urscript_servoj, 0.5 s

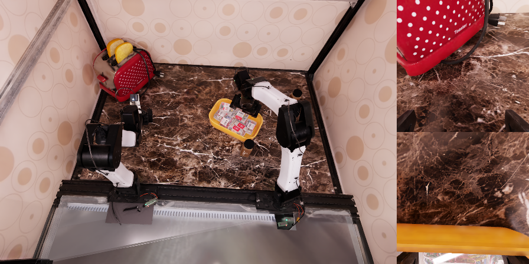R joints 27 119 93 -55 11 46, 412 -168 58, 21 -11 -97, -42 -91 1, 82. L joints 1 90 22 41 -8 3, 381 339 69, 88 17 -44, 14 -99 -10, 89. Camera -185 45 917, 48 0 -88, 5 -100 2
servoj([0.4742, 2.0728, 1.6315, -0.9650, 0.1884, 0.8018]) # right
rq_move(20) # right
servoj([0.0127, 1.5685, 0.3922, 0.7104, -0.1385, 0.0499]) # left
rq_move(0) # left

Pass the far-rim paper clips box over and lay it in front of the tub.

servoj([0.4828, 2.0669, 1.5807, -0.9232, 0.1909, 0.8192]) # right
rq_move(46) # right
